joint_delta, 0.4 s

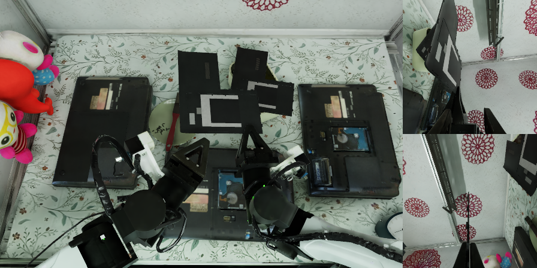R joints 56 84 28 55 54 100, 308 -92 224, 100 3 1, 0 15 -99, 2. L joints -59 65 39 16 -24 -83, 252 16 281, 81 -57 -15, 1 -24 97, 35. Camera 54 23 821, 39 -2 -92, -5 -100 0

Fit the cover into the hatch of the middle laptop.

R500500500500500500498 L473553509575456482501
